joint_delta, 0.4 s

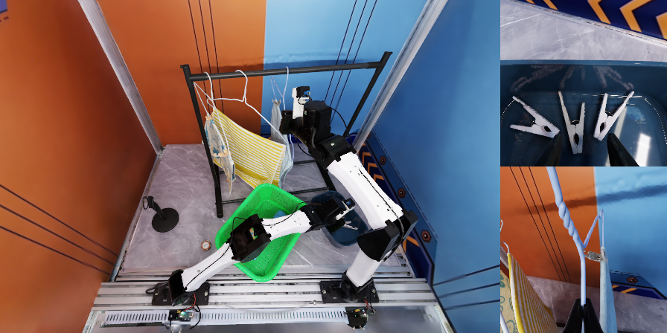R joints 29 101 114 -25 9 12, 473 -72 446, 93 32 -18, 30 -94 -16, 3. L joints -67 151 130 -17 -1 0, 270 -329 50, 31 -71 -64, -92 -39 -1, 44. Camera -129 54 877, 64 -1 -77, -1 -100 0

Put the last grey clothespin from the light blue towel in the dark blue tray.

R500500500500500500497 L479459532500442479501
